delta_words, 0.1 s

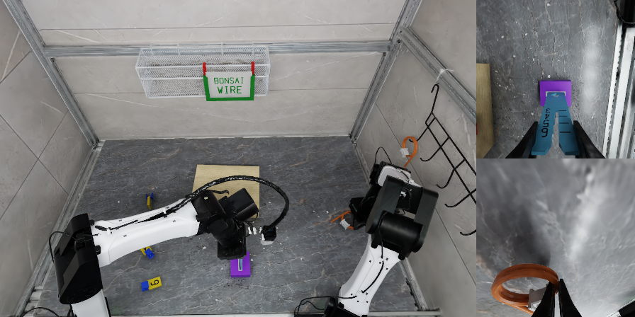R 387 849 428, -14 98 -13, 21 -10 -97, 7. L -3 741 306, 28 96 3, 2 2 -100, 38. Camera 885, -1 76 65, 100 1 0

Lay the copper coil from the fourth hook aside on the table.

R left 8 down 14 near 11 tipnear 3 tipleft 4 close 7 L left 7 down 4 near 5 tipnear 1 tipleft 2 close 38
